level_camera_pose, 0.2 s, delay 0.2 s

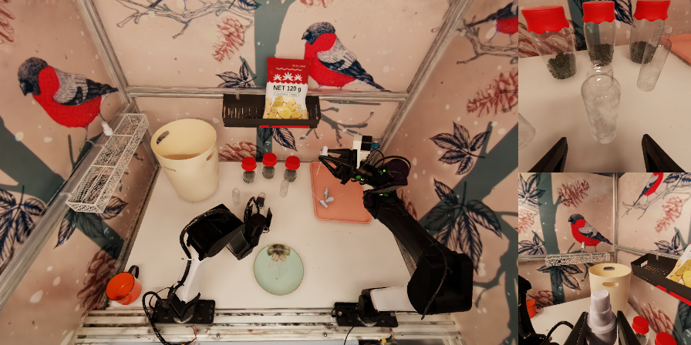R 209 481 492, -92 -20 34, 34 0 94, 25. L 29 861 540, 20 31 93, 97 5 -22, 66. Camera 916, 2 75 66, 100 -3 0
R552620373408480534534500594025 L507715385520531593597505478066

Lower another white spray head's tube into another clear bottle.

R552620373408480534535500594010 L508714391515511598599501485066
